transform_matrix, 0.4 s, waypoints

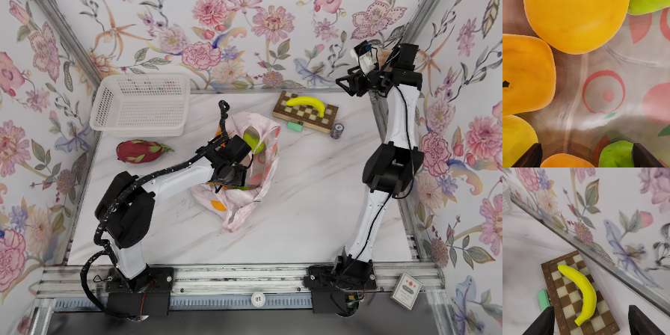R 592 -346 243, 64 59 -49, 67 -74 -2, 59. L 320 39 70, 32 -5 -95, -15 -99 0, 74. Camera -89 -37 931, 46 0 -89, -1 -100 -1
right matrix: 0.377 0.669 0.640 0.592 0.319 -0.743 0.589 -0.346 0.870 -0.018 -0.493 0.243; gripper: 0.059
left matrix: 0.936 -0.150 0.320 0.320 -0.140 -0.989 -0.053 0.039 0.324 0.005 -0.946 0.070; gripper: 0.074

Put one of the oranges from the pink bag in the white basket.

right matrix: 0.376 0.670 0.640 0.592 0.318 -0.742 0.590 -0.346 0.870 -0.018 -0.492 0.243; gripper: 0.060
left matrix: 0.905 -0.138 0.402 0.335 -0.131 -0.990 -0.047 0.047 0.405 -0.010 -0.914 0.091; gripper: 0.075
